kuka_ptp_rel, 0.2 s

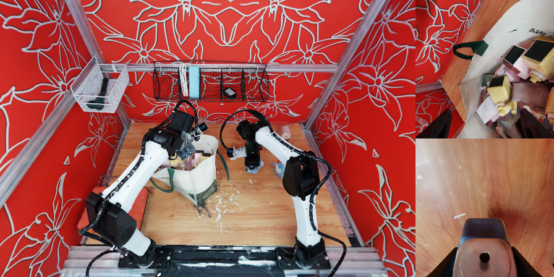R joints 25 127 114 -79 7 -58, 390 -148 94, 2 -12 -99, 99 -12 3, 57. L joints -25 89 92 -56 -17 37, 374 169 268, 63 0 -77, -64 -55 -53, 78. Camera -135 67 880, 65 0 -76, 0 -100 0

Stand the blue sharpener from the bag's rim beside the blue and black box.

R: PTP_REL {A1 0.10, A2 0.03, A3 -0.38, A4 0.30, A5 0.00, A6 0.30}
R: GRIP(16.7)
L: PTP_REL {A1 0.88, A2 1.28, A3 -0.86, A4 -1.18, A5 0.77, A6 -3.37}
L: GRIP(77.2)
